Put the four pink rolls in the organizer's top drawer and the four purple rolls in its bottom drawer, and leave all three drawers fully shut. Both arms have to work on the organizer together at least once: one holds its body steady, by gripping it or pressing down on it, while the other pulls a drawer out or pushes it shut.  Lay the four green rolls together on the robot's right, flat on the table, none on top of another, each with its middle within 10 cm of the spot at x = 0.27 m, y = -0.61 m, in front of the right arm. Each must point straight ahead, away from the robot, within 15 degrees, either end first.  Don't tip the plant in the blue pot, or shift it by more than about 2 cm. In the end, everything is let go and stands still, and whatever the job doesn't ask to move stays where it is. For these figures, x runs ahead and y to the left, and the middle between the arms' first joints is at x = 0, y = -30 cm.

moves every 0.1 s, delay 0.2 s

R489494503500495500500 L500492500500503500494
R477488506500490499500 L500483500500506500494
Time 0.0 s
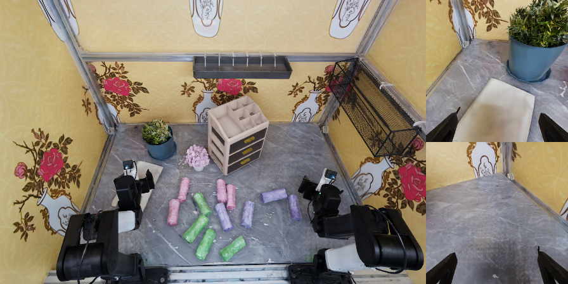C549 R611699370528537589594509466091 L425693375479534592597501522091

R453473513500479498500 L501463501500513500485
R434461519500470497500 L503443504502519500488
R422455523499463496487 L512427505501528500475
R418459521497461495487 L524425502498535500481
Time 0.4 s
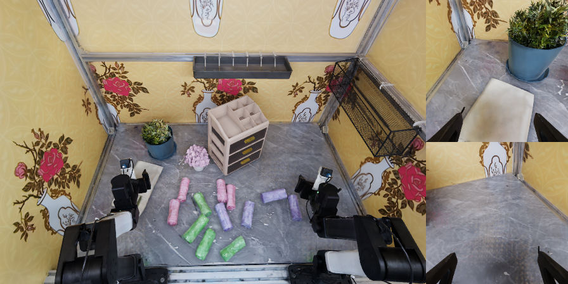C549 R600693372514535593598508482091 L423684375484533593599501517074

R415467517494460494483 L542431498494540500479
R414468515494460494490 L556437495492542499489
R416467514496464495495 L572446492491539498494
R420468514497468496500 L579451491492535498500
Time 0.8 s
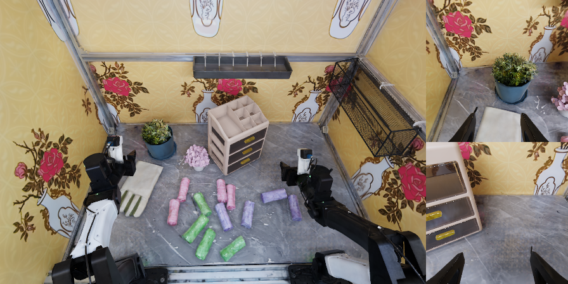C549 R578678380482533593598505517071 L426659379507529596600504491048

R437476509498476497500 L583463492492530498500
R454482506498482497500 L575471494492524498500
R475491502498490498500 L554481495493516498500
R487495500499494499500 L535486496495510499500
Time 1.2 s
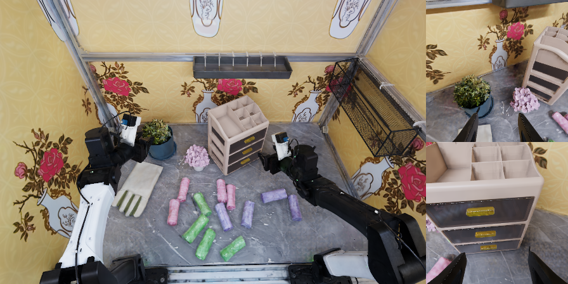C549 R554667386455536582588502548069 L453639379543532585589503454045

R493498499500497500500 L515493497497505499500
R495496500 L505495499
R495496500 L501495499
R495496501 L502493500
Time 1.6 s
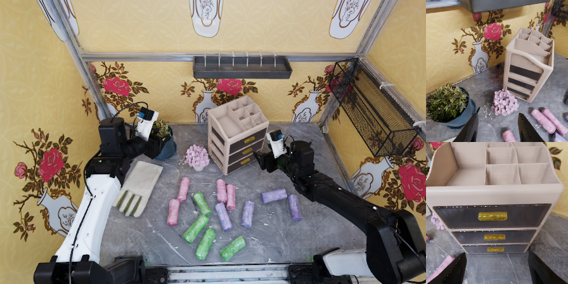C549 R552667385452537580586502551069 L462637378550535579585500447045

R495496501 L502492500
R497496501 L502492500
R498495502 L501492500
R499494502 L501494500
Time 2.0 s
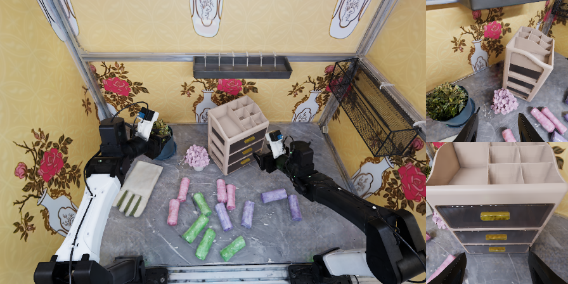C549 R551668385451538579585502552069 L462637378550536579585500447045

R500496501 L501497499
hold
hold
hold
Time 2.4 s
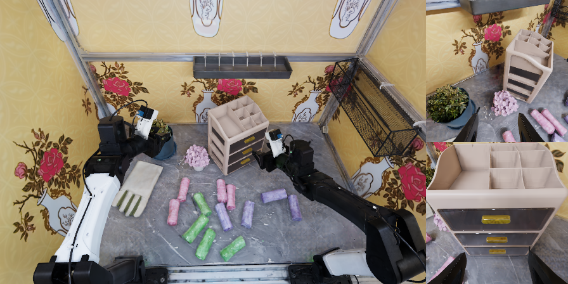C549 R550666386451537579585501552069 L462635378550535579584500447045

R494503508
R488506516
R484507522
R485504525
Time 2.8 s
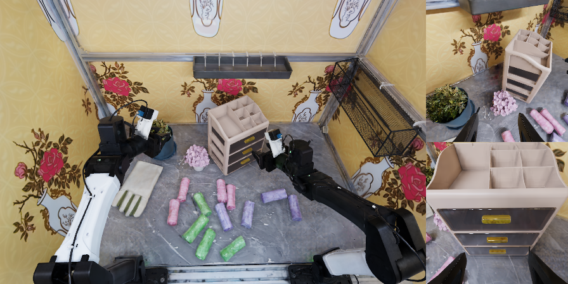C549 R549667386450537578585502553069 L462635378551535579584500446045

R489497522503502501500
R492493519503503501500
R494492516503503501500
R495493515503503501500
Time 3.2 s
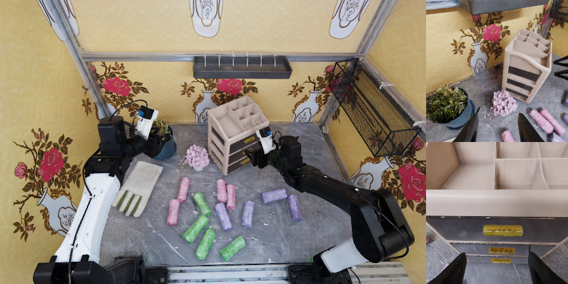C549 R544671392449539576584502555069 L462635378551535579584500446045

R496496515502503501500
R496497515501503501500
R498496512501503501500
R500496508501503501500
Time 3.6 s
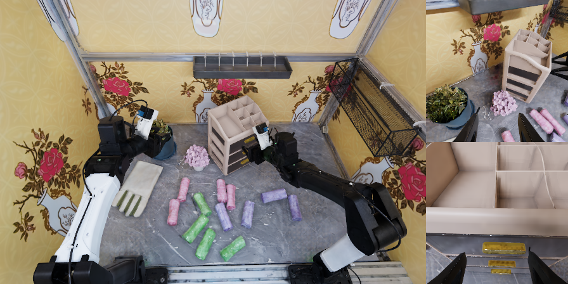C549 R541670396449538577584501555069 L462635378551535579584500446045

R501498504501503501500
R502498504
R502498504
R502498503
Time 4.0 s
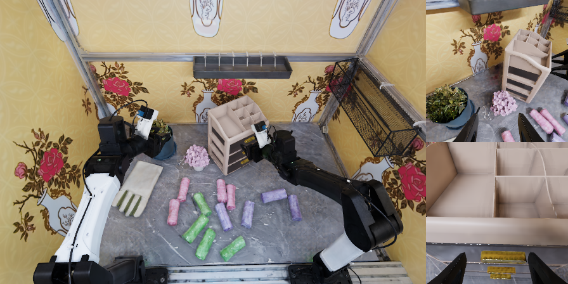C549 R540669398449538577584501554069 L462635378551535579584500446045

R501498503
R500498502
R500498501
R500498501
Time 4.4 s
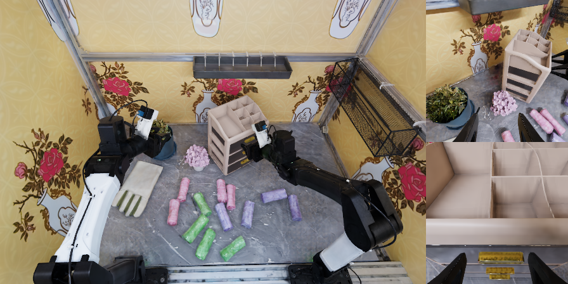C549 R541669399451538579585501553069 L462635378551535579584500446045

R500498501
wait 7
R500498500500499500460
R500498500500499500460
R500500499500499500460
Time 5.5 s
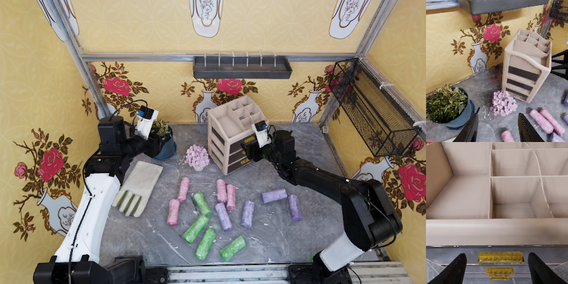C549 R541669399451537579585501552060 L462635378551535579584500446045

R499500499500499500460
R499500499500499500460
R499500499500499500460
R505500489
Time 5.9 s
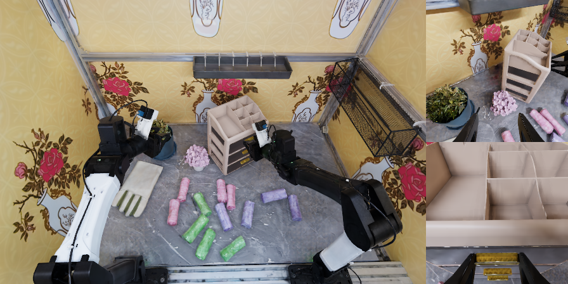C549 R541669399452537579586501551047 L462635378551535579584500446045

R511500479
R517500468
R521500459
R522500458
R522500459
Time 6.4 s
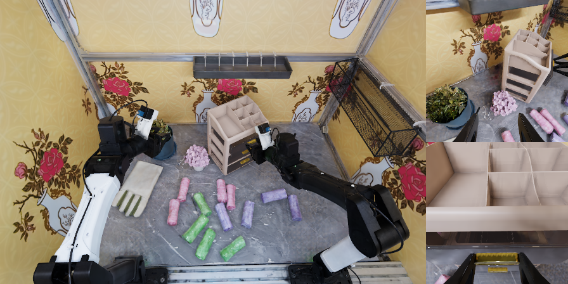C549 R544669394452537579586501551047 L462635378551535579584500446045

R521500460
R520499461
R519499465
R517500468
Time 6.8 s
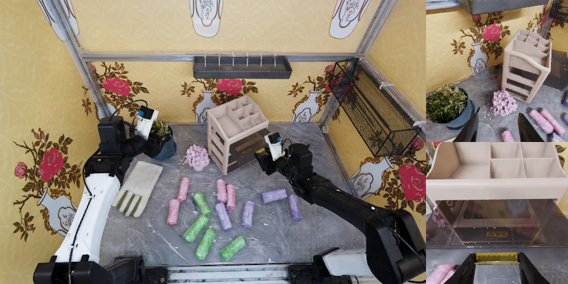C549 R551669383452537579586501552047 L462635378551535579584500446045

R513500474
R510500478
R508500482
R508500483
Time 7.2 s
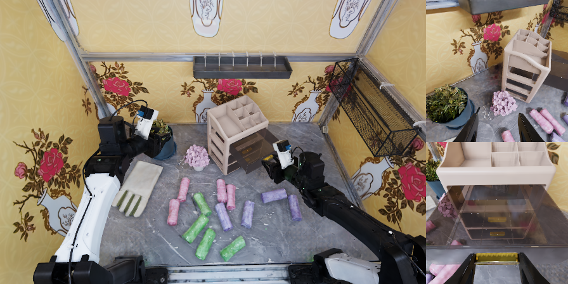C549 R556669375452538579586501552047 L462635378551535579584500446045

R507500484
R506500485
R504500488
R502500491
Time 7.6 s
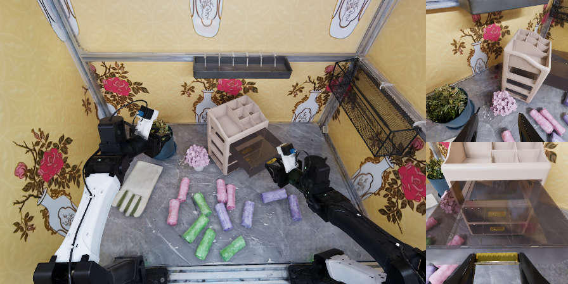C549 R559669371452538579585501552047 L462635378551535579584500446045

R501501493
R501501493
R501500493
R501500494
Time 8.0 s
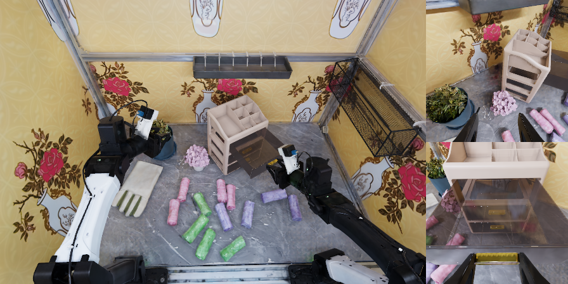C549 R560669370452538579586501552047 L462635378551535579584500446045

R499499496500499501515
R499499498500499501515
R498499499500499501514
R500503500
